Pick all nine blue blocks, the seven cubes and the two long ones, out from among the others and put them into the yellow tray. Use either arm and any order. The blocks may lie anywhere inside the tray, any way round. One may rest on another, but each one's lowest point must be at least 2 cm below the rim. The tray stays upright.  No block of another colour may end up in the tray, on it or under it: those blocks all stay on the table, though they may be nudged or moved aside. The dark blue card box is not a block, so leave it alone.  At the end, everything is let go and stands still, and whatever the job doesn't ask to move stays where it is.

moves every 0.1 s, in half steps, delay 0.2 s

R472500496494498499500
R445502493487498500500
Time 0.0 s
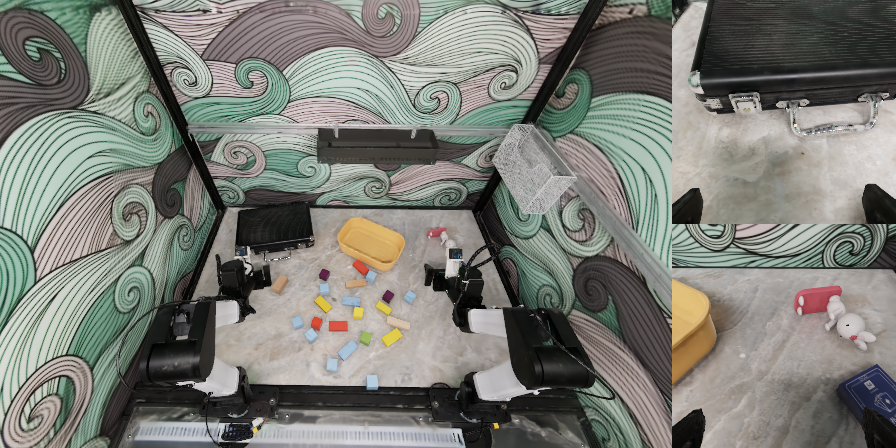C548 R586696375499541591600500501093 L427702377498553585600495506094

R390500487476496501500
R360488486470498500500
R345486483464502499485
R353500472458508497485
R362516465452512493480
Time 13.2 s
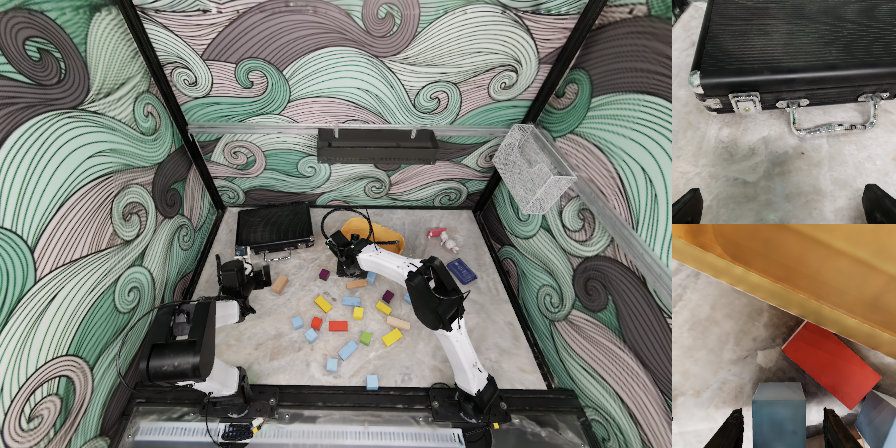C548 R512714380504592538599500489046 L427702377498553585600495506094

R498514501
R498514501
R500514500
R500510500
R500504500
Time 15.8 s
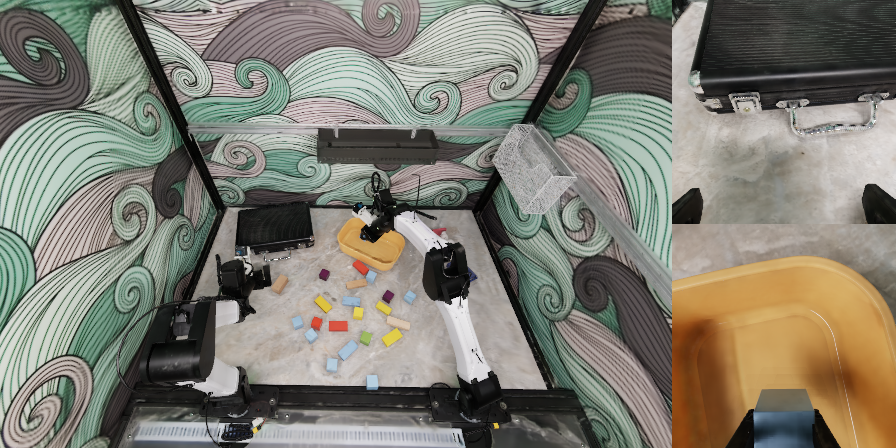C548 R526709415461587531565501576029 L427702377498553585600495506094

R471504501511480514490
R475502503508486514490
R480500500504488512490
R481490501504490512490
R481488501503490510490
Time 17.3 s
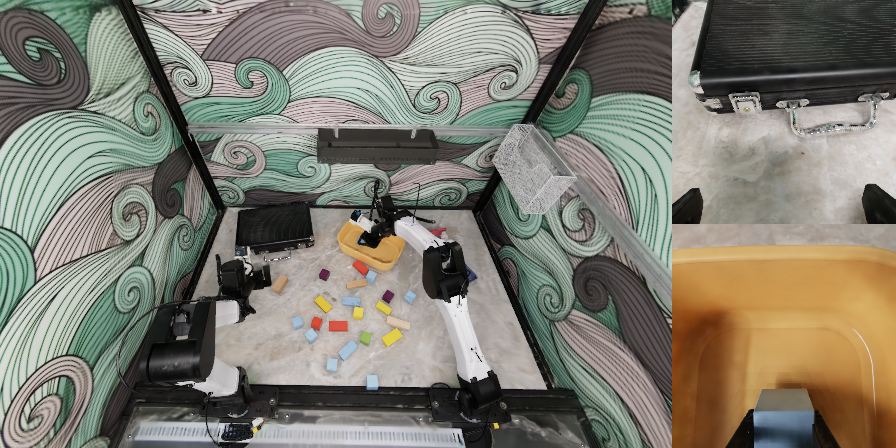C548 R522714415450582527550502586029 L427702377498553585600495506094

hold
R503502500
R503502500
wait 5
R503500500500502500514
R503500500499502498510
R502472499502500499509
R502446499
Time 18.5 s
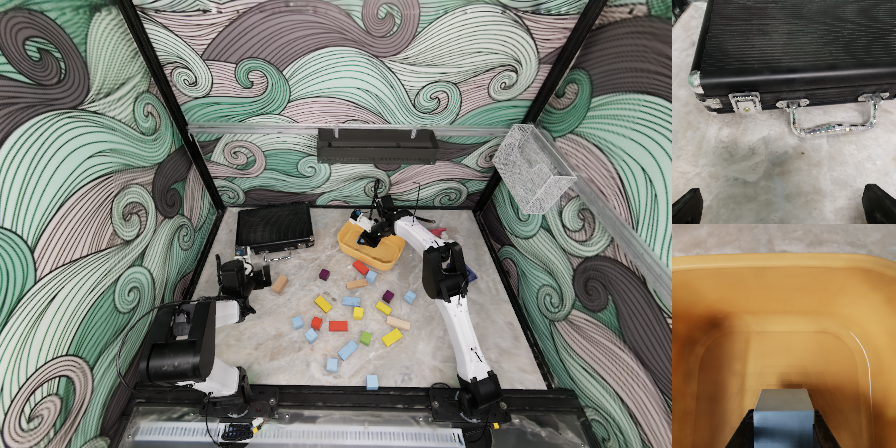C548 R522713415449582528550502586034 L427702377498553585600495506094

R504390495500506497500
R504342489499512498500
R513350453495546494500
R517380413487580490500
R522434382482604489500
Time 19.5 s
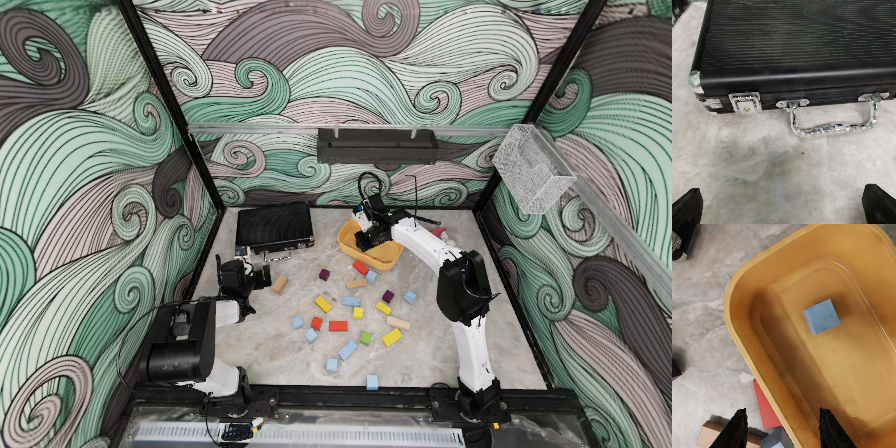C548 R521692394480590539591502542044 L427702377498553585600495506094

R549520411498630497500
R553530414498620497500
R550532436500590497500
R543536458502564496500
R535522477502538493500
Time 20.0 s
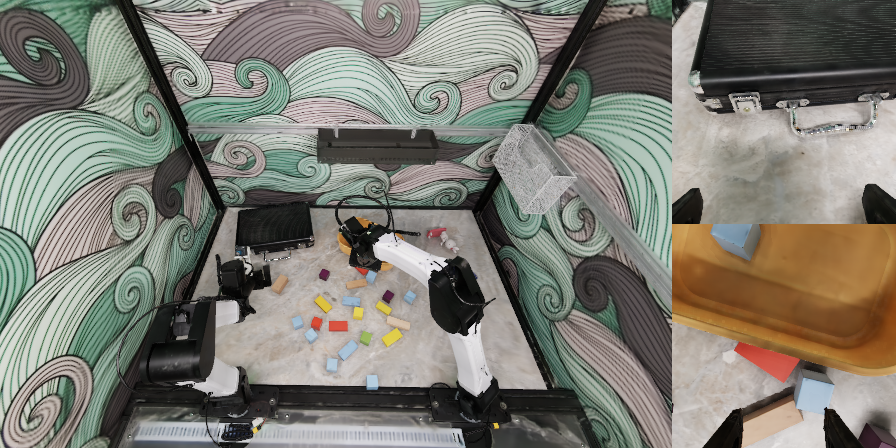C548 R524700378510593536596501471047 L427702377498553585600495506094

R526506488504522492500
R521500492503512490500
R521500492503508490500
R521500492502506489500
R520500490502504489500
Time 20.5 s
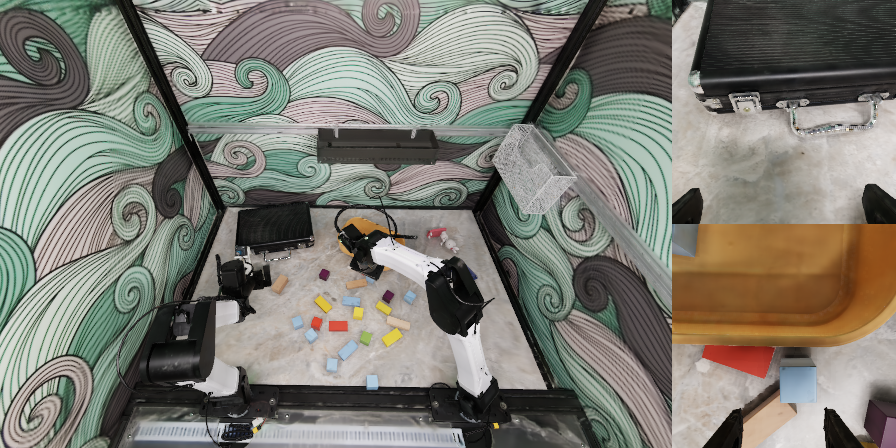C548 R526704375515593533588503452047 L427702377498553585600495506094

R517500493502502489500
R512500493500500493500
R508496497
R505496496
R502496499
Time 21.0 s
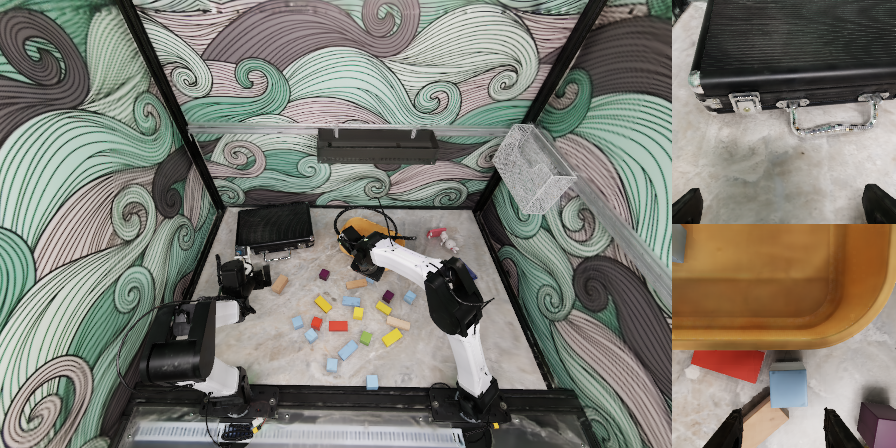C548 R528704375520592534587500450047 L427702377498553585600495506094

hold
R500496500
R498496501
R498496501
R498496501
R498496501
R498496501
R498496501
R498514501501498502500
R500528500501496502500
R500538500501494502500
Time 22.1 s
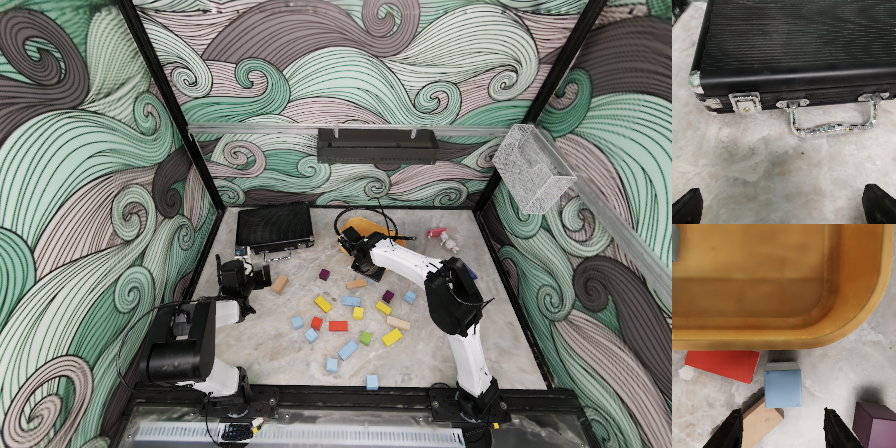C548 R529704374521592533587498450047 L427702377498553585600495506094

R495524506502494503500
R491518512505496504500
R490518513505496504500
R493524508
R495524506
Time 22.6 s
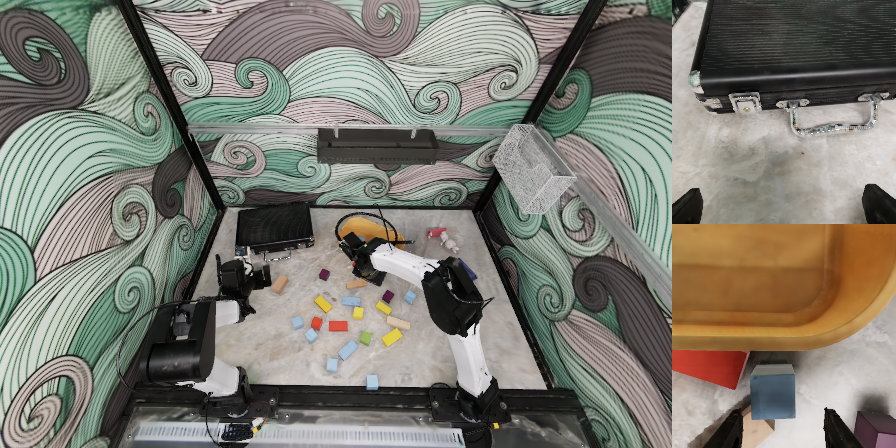C548 R530710373521592533588497452047 L427702377498553585600495506094

R495526506
R495528506
R496532505
R498528504
R497526502
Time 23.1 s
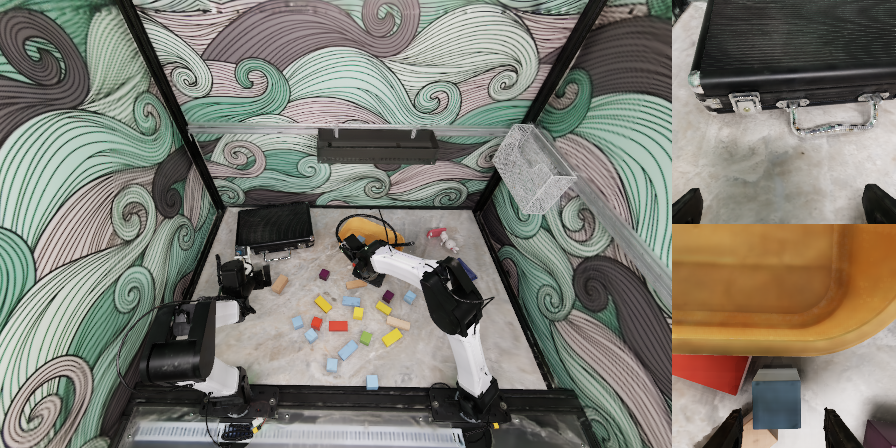C548 R529712373520592535588499453047 L427702377498553585600495506094

R498524501
R498524501
R500524500
R500524500
R500522500
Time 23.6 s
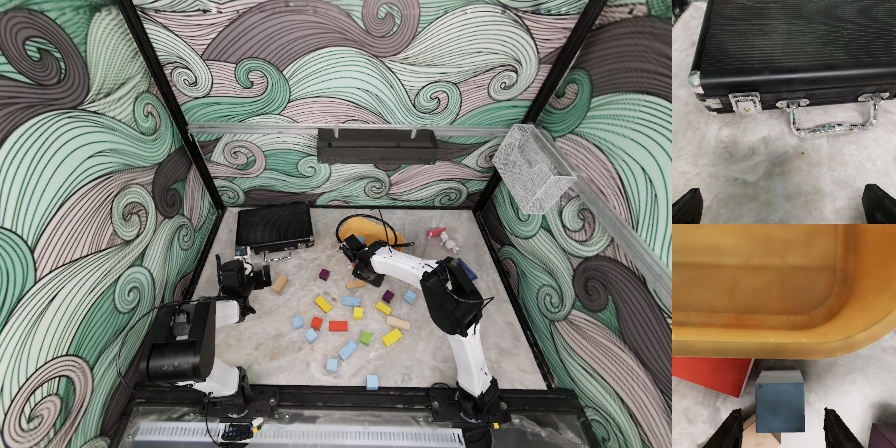C548 R529712374519591536588500453047 L427702377498553585600495506094

R500516500
R500508500
hold
hold
hold
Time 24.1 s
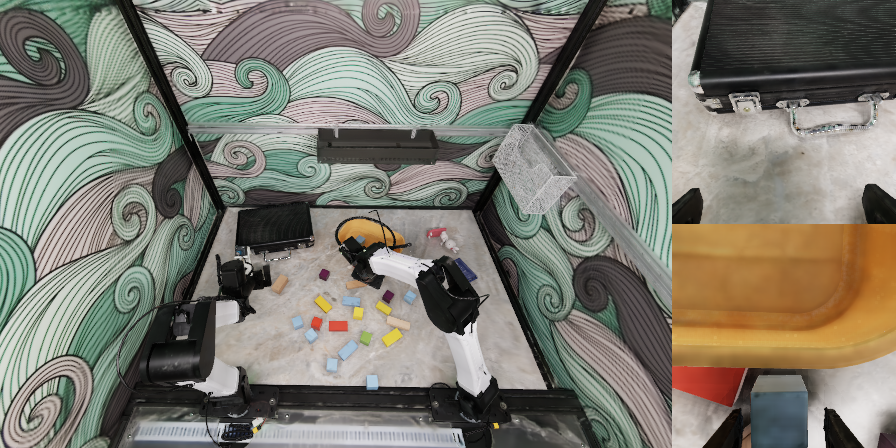C548 R529715374520592535588499453047 L427702377498553585600495506094

R500498500498500501460
R500498500498500501460
R500474500498502501472
R500452497498500501473
R497400500500500503473
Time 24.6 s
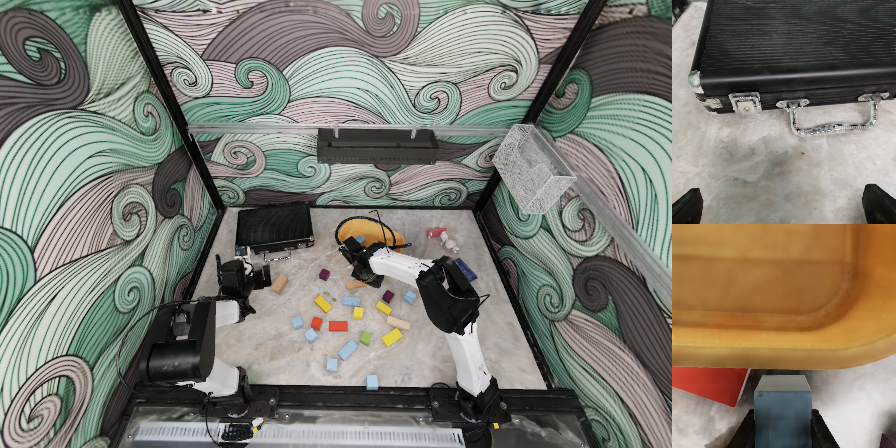C548 R529715374520592535588499453028 L427702377498553585600495506094

R497350502
R504322515504502505490
R515314521
R545398551
R576484576493504498490
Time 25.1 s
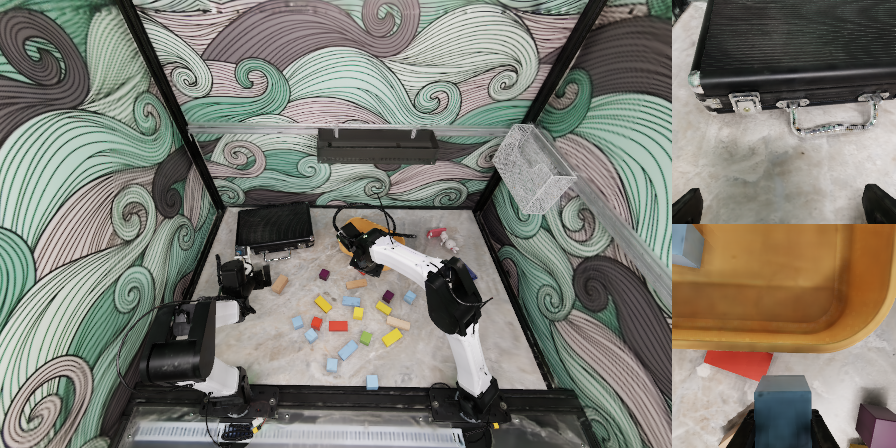C548 R526698377518591536589501454028 L427702377498553585600495506094

R590558598489504496490
R581592612489504496490
R560584615
R544562619504496505490
R526536595508496507490
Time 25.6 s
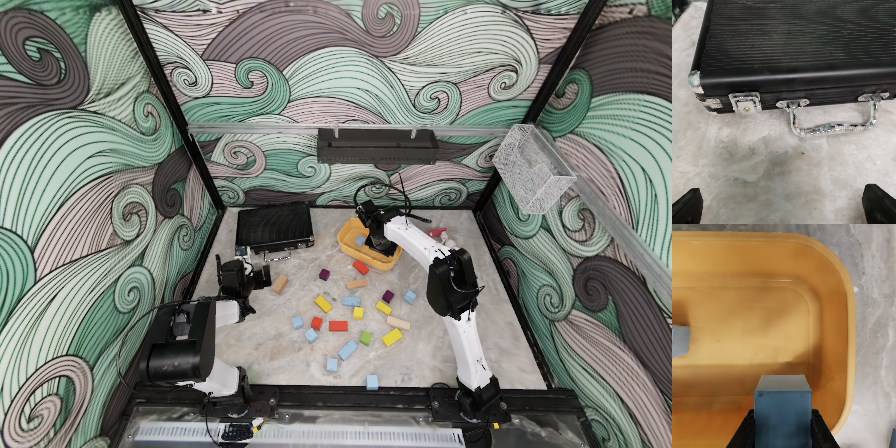C548 R542700394523592531586495449028 L427702377498553585600495506094

R514528569509496508490
R503524535505496506490
R494522522505496506490
R491518514505498506490
R493520510
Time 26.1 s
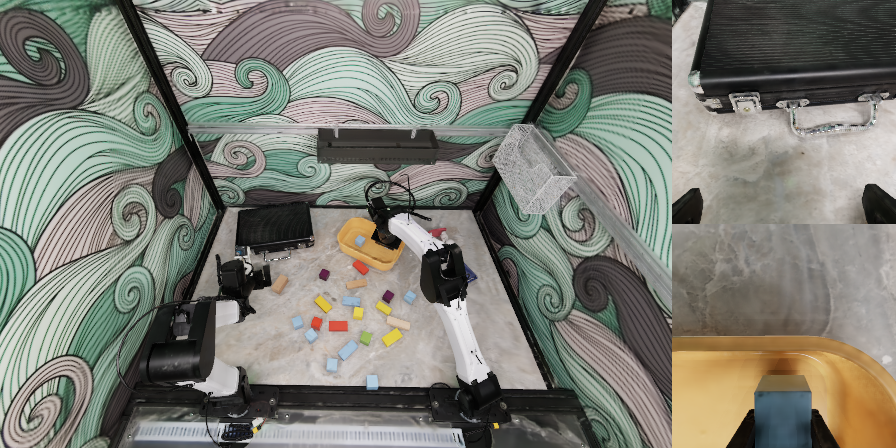C548 R548710408522592532586497449028 L427702377498553585600495506094

R495514506
R493508508
R495506506
R495504506
R496504505
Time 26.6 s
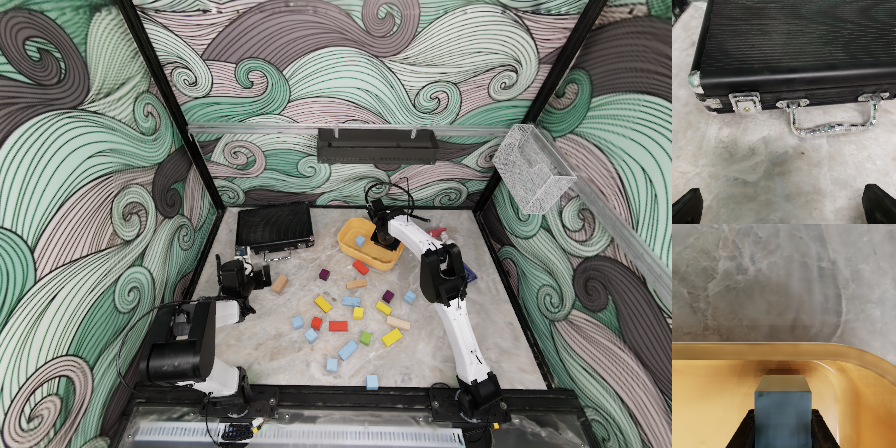C548 R548713408522592533586498449029 L427702377498553585600495506094

R496504505
R498504504
hold
hold
hold
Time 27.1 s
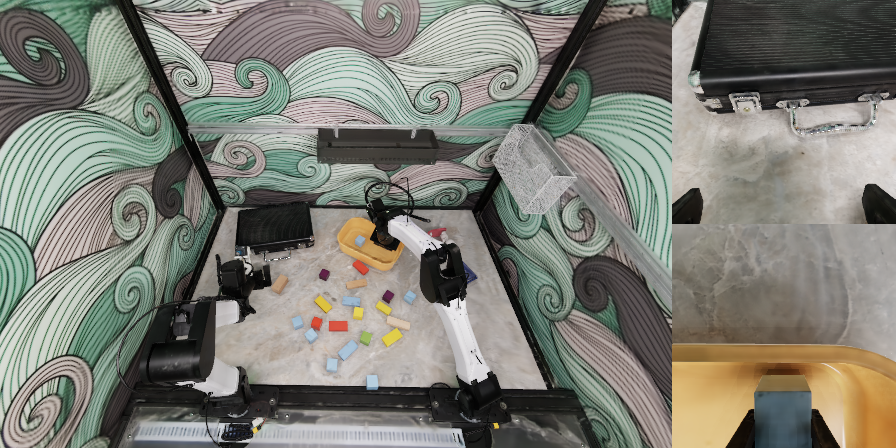C548 R547713409520592533586499450029 L427702377498553585600495506094

hold
hold
R503498500502500499514
R500496500502500499510
R500470500502500499509
R500440500
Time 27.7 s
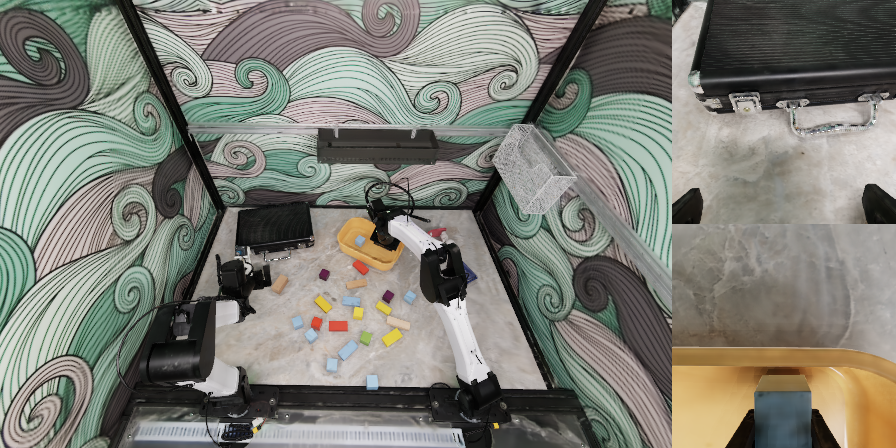C548 R547713409520592533586500450034 L427702377498553585600495506094

R493390490500490500500
R485352479500478500500
R459374438493444500500
R436404400488414501500
R418434376488392501500
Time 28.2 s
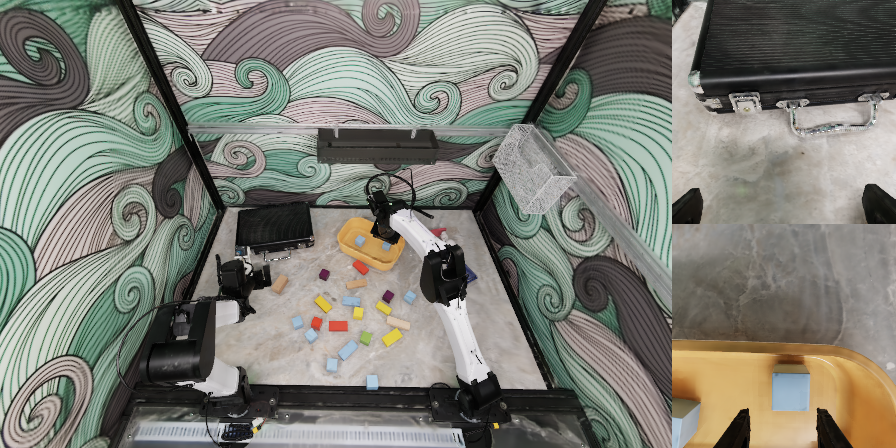C548 R546702410518592535589500455039 L427702377498553585600495506094

R392450388495380506500
R382470401497374510500
R384482404498372507500
R391488399498372507504
R393486395499372506500
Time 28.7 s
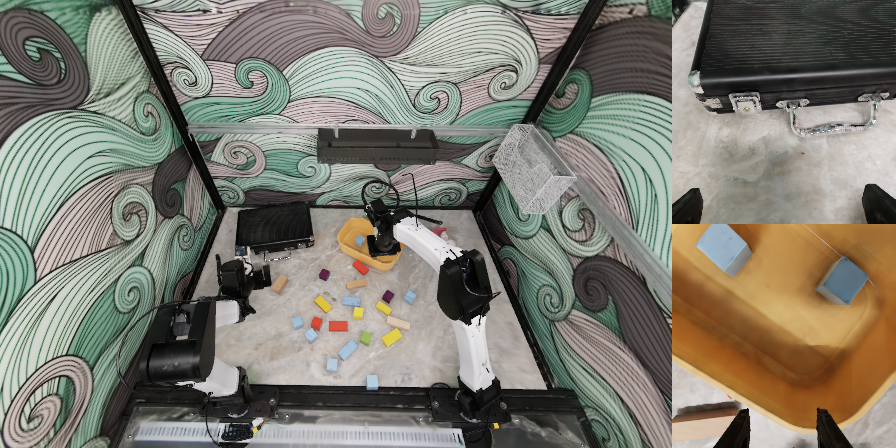C548 R534698386498597526599498516039 L427702377498553585600495506094

R393484393499372506500
R396486390500372503500
R405490396500382503500
R418496399498392501500
R443500420498418501500
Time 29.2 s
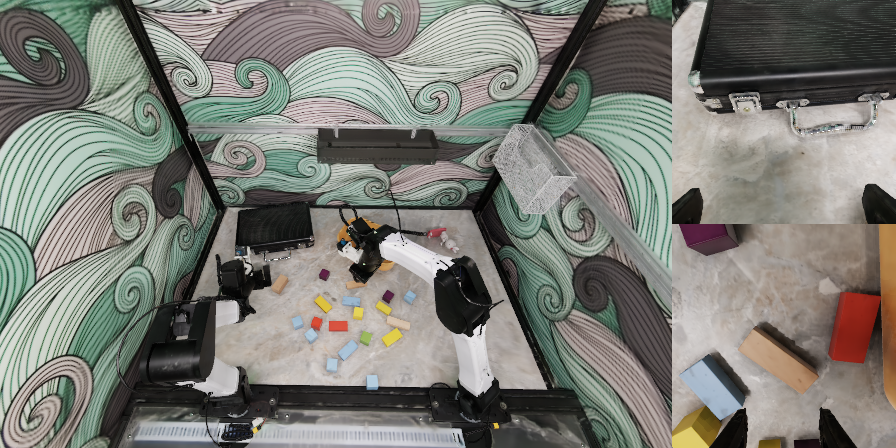C548 R516703366484598512559500581042 L427702377498553585600495506094

R464506437497438500500
R482504459497462500500
R488498474497478502500
R492496479497488502500
R492496479495492504500
